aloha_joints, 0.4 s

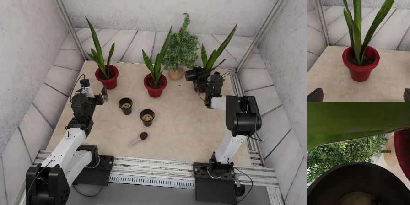R joints 5 107 51 47 -22 82, 502 -205 183, 89 44 -14, -9 -14 -99, 71. L joints 1 46 19 17 -3 -2, 316 324 223, 98 8 -17, 8 -100 4, 95. Camera -174 -5 881, 55 3 -84, 7 -100 1
[0.026, 0.801, 0.328, 0.289, -0.051, -0.043, 1.00, 0.080, 1.859, 0.884, 0.815, -0.381, 1.423, 0.74]

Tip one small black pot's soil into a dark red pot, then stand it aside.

[0.026, 0.801, 0.328, 0.289, -0.051, -0.043, 1.00, 0.035, 1.903, 0.974, 0.742, -0.435, 1.852, 0.55]
